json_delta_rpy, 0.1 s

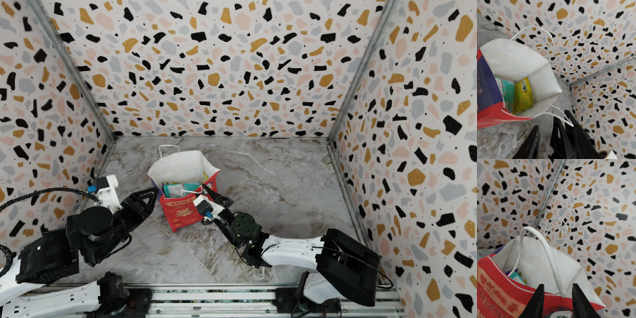R 247 32 285, 74 65 19, 53 -73 44, 29. L 194 149 356, 89 -38 -26, -2 -60 80, 33. Camera -126 -71 888, 64 -1 -77, -1 -100 1

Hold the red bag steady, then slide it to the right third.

{"right": {"position": {"x": -1.0, "y": -0.4, "z": -0.5}, "grip": 0.30}, "left": {"position": {"x": 3.4, "y": 1.2, "z": 1.2}, "rotation": {"roll": -1.5, "pitch": 5.6, "yaw": 0.8}, "grip": 0.37}}
